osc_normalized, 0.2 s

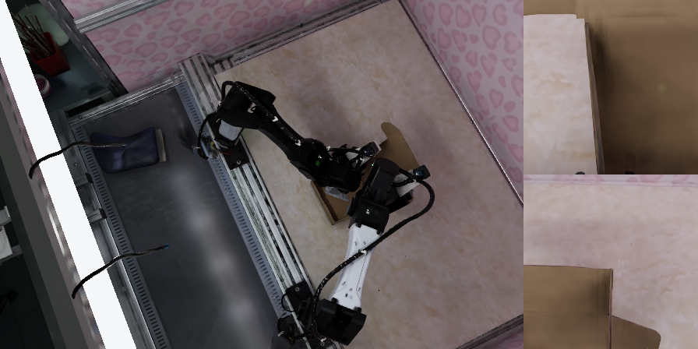R 361 -82 240, 78 0 -63, 1 -100 2, 39. L 343 49 126, 89 9 -45, 8 -100 -5, 21. Camera -79 -133 1386, 9 20 -98, 91 -42 0

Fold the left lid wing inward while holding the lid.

[-0.032, -0.003, 0.031, 0.000, 0.000, 0.000, 0.13, 0.000, 0.000, 0.000, 0.000, 0.000, 0.000, 0.57]
